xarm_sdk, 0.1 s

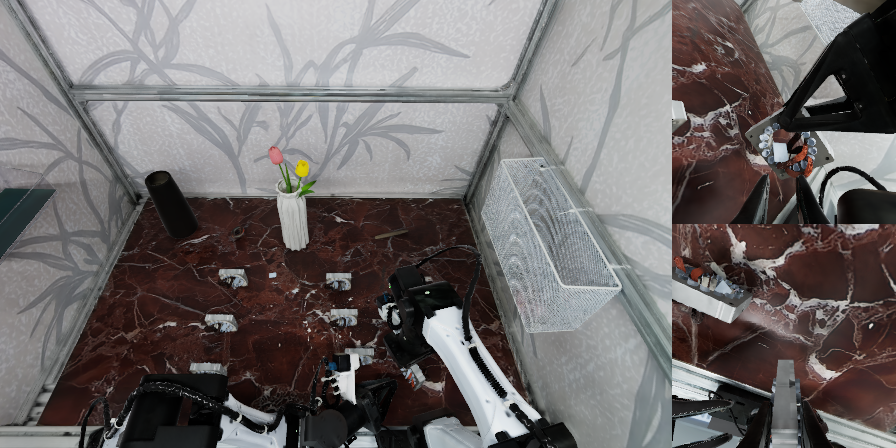R 156 -267 120, -1 0 -100, 44 -90 0, 22. L 103 -226 102, 58 -80 -15, -40 -44 81, 20. Camera -102 -110 867, 64 -1 -76, 0 -100 1
right.set_servo_cartesian([156.4, -267.0, 120.5, -179.9, 0.5, 26.3])
right.set_gripper_position(201)
left.set_servo_cartesian([103.2, -225.7, 101.9, 100.3, -35.0, 30.1])
left.set_gripper_position(184)

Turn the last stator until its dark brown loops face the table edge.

right.set_servo_cartesian([156.3, -267.0, 120.5, -179.9, 0.5, 26.3])
right.set_gripper_position(109)
left.set_servo_cartesian([84.3, -195.6, 116.7, 100.6, -35.1, 30.0])
left.set_gripper_position(182)
